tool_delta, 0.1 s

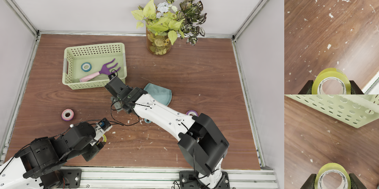R -83 717 277, -23 88 41, 86 -2 51, 41. L -160 668 84, 33 89 30, 67 0 -74, 48. Camera 777, 1 93 38, 100 -1 0

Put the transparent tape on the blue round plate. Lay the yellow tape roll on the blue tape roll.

R498516484503503498459 L517463490503504493456
